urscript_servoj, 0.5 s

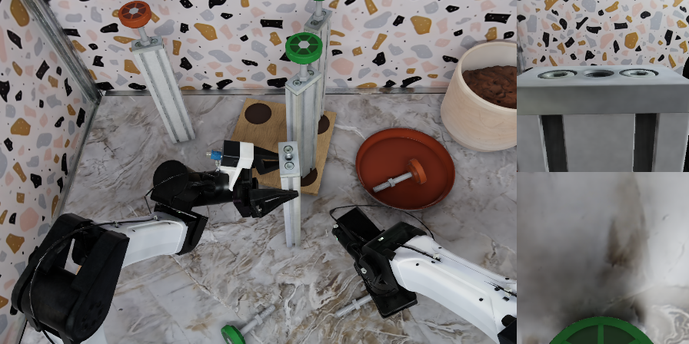R joints 36 96 54 -50 10 101, 229 -175 33, 8 -18 -98, -90 -43 1, 58. L joints -22 111 53 78 63 -17, 352 7 249, 8 -98 16, -100 -8 -1, 61. Camera 0 -10 853, 51 10 -85, 6 -100 -8
servoj([0.6297, 1.6838, 0.9469, -0.8764, 0.1782, 1.7630]) # right
rq_move(97) # right
servoj([-0.3864, 1.9356, 0.9164, 1.3587, 1.1050, -0.2941]) # left
rq_move(89) # left

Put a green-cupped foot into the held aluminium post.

servoj([0.6110, 1.5050, 1.1293, -1.0418, 0.1187, 1.4176]) # right
rq_move(208) # right
rq_move(200) # left
